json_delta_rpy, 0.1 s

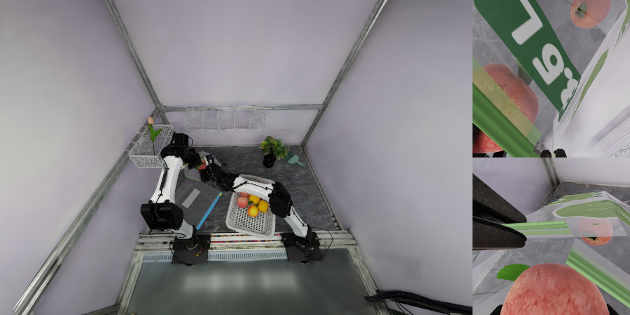R 355 248 205, 67 62 -41, 53 -78 -32, 65. L 378 271 267, 48 -25 -84, 86 34 39, 1. Camera -115 66 884, 64 -2 -77, -2 -100 0

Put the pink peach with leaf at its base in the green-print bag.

{"right": {"position": {"x": 0.0, "y": 0.0, "z": -0.8}, "rotation": {"roll": -0.5, "pitch": 0.0, "yaw": 0.0}, "grip": 0.85}, "left": {"grip": 0.00}}
